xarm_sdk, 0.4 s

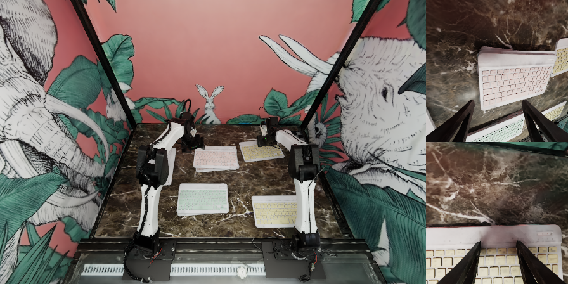R 575 -259 20, 46 6 -88, 14 -99 0, 57. L 465 138 91, 14 -34 -93, 2 -94 34, 78. Camera -132 60 869, 64 -1 -77, 0 -100 1
right.set_servo_cartesian([574.9, -259.0, 19.9, 179.8, -27.9, 8.0])
right.set_gripper_position(534)
left.set_servo_cartesian([464.7, 138.0, 91.3, 159.9, -7.2, 3.8])
left.set_gripper_position(725)

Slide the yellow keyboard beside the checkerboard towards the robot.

right.set_servo_cartesian([529.7, -259.4, 18.9, 180.0, -20.6, 7.0])
left.set_servo_cartesian([463.8, 136.1, 89.9, 160.0, -7.1, 3.9])
left.set_gripper_position(722)
